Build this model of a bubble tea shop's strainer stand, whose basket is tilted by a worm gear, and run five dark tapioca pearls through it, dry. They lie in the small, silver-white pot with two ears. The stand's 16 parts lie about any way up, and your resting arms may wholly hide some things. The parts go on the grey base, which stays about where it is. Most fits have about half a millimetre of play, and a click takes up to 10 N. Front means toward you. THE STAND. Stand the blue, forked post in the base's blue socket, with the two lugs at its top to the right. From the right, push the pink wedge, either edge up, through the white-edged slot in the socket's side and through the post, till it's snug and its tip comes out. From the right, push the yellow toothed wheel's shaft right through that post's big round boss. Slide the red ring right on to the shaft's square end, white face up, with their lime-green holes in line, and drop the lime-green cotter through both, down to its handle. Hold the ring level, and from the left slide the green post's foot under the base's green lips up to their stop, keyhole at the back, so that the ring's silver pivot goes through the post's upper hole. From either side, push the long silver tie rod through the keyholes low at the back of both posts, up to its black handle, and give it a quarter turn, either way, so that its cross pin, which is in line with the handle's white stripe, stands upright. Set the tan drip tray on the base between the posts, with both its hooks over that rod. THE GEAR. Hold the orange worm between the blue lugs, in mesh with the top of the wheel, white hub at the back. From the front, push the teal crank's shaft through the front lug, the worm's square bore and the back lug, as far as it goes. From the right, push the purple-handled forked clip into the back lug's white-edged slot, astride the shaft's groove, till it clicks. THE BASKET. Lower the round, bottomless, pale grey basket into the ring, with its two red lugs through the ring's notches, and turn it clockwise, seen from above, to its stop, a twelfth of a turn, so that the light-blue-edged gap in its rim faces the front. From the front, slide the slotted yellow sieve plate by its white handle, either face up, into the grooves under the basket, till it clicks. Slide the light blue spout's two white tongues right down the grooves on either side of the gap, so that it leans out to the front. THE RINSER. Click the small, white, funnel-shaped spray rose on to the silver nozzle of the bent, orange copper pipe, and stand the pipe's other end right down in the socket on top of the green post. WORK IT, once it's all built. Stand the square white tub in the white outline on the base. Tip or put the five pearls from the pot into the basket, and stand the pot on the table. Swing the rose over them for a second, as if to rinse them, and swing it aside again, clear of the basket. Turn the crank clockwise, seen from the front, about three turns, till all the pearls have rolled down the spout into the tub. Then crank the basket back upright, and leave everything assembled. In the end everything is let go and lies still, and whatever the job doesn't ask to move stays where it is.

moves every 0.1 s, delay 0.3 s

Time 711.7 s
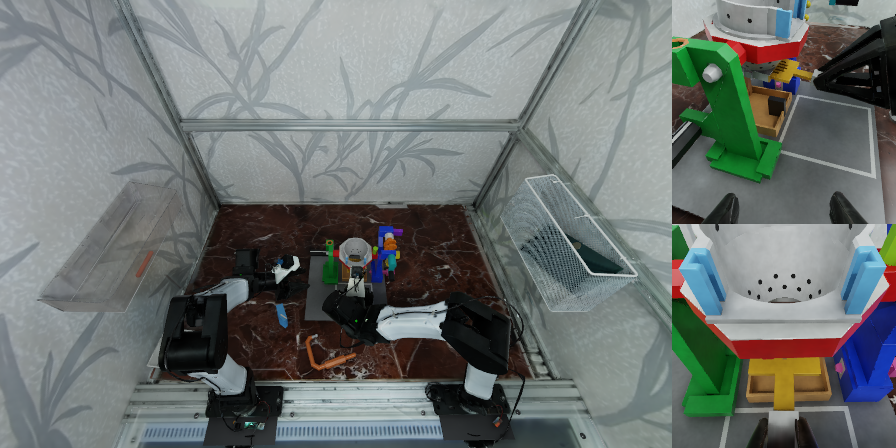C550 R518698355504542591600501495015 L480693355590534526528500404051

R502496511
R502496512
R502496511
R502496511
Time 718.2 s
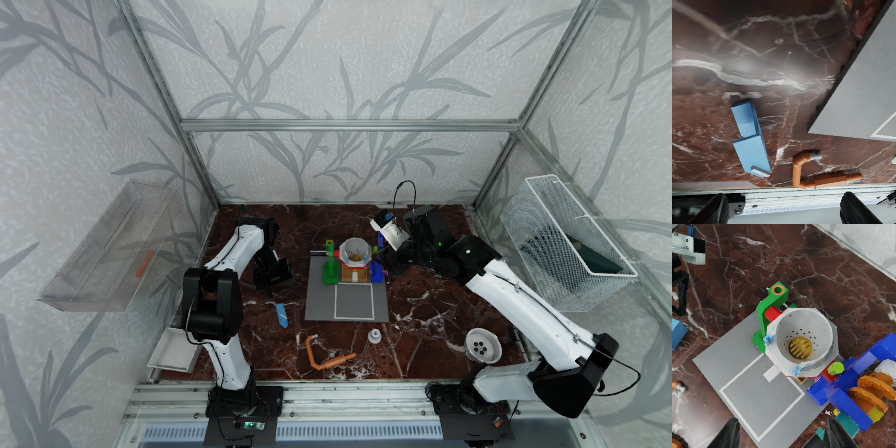C550 R532650351450571551571499571049 L461696344523593471593487533062

L488504492490495512500
L491502490492497509500
L493501487493499506500
L495501486493500504500
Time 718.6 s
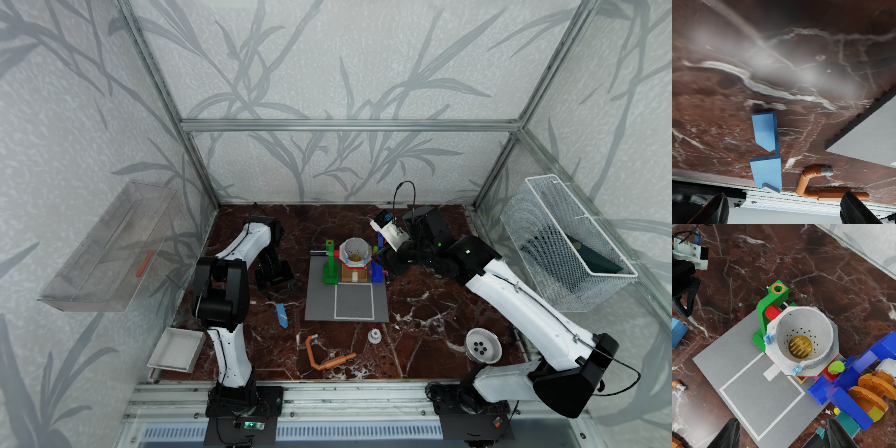C550 R532650351451571550571499571049 L459701344516592463592500540062

L496503484493500504500
L497504484493500503500
L497502487494500503500
L496500490495500503500
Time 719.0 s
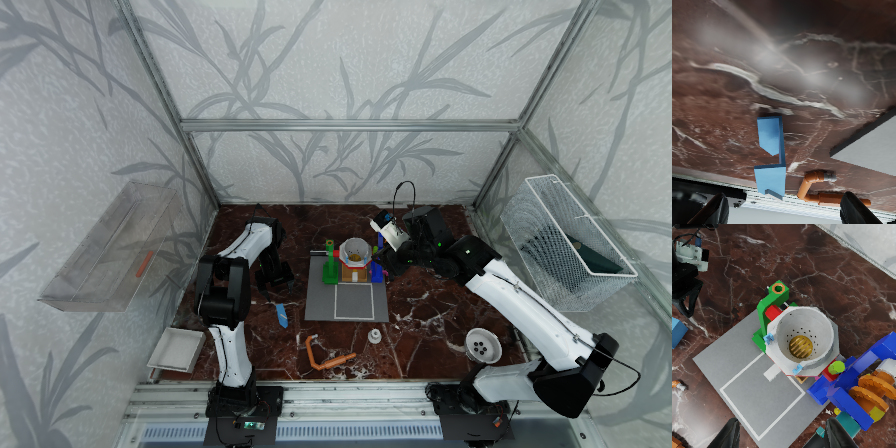C550 R532650351450571550570499571049 L458703343513591461591505542062

L496498491495500503500
L496498491495500503500
L496498491495500503500
L496498491495500503500
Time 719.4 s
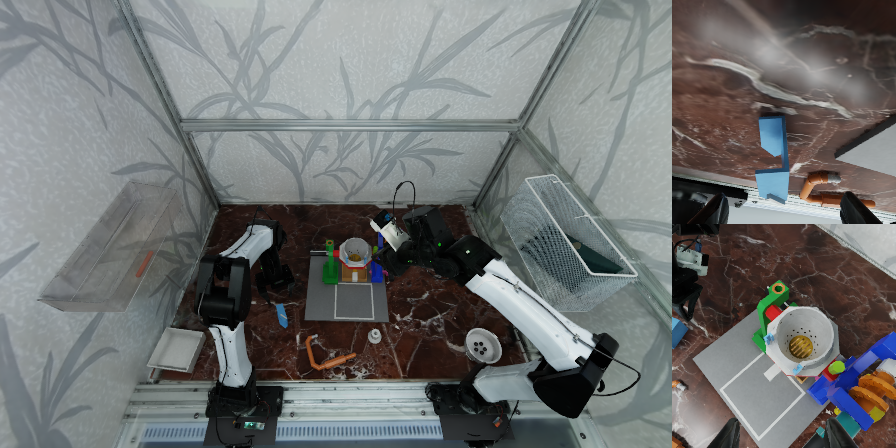C550 R532650351450571550570499571049 L458704342513590459591506541062

L496498491495500503500
L496498491495500503500
L497498493496500502500
L498499496
L499499498
hold
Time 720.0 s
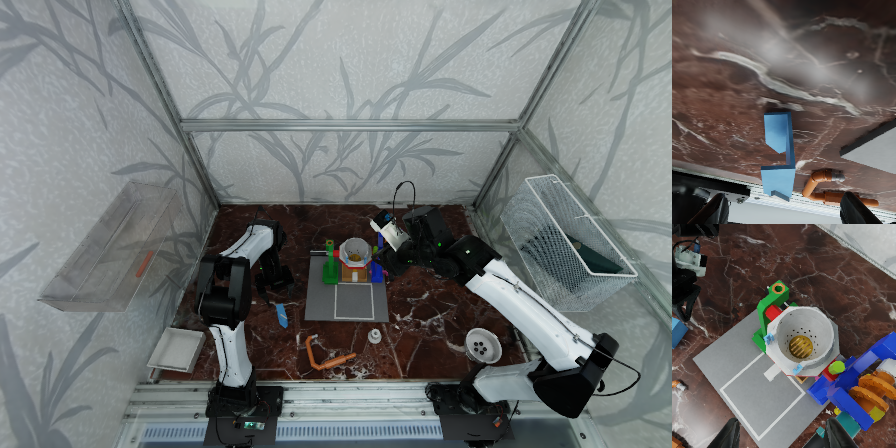C550 R532650351450571550570499571049 L458704341511590457591508541062

hold
hold
hold
L502507501
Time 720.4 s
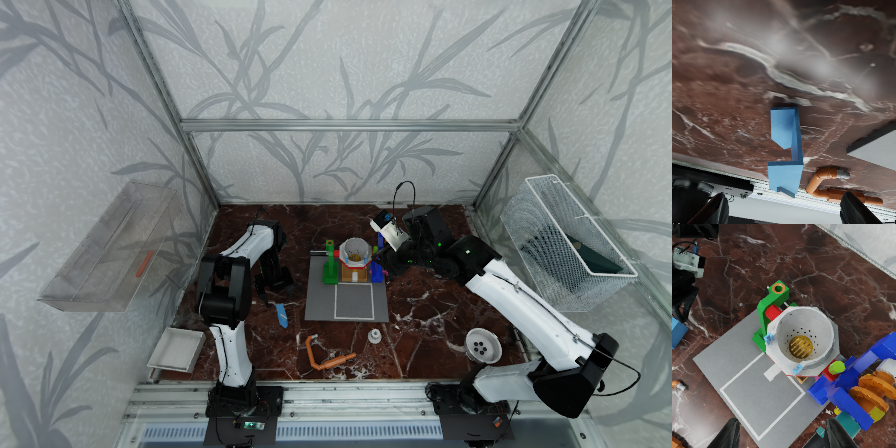C550 R532650351450571550570499571049 L457704340510589455591510541062

L503515501502501501500
L504518499
L504520498502500500500
L503518500503499499500
L502516501503499499500
L503513503504499499500
L503511502503500499500
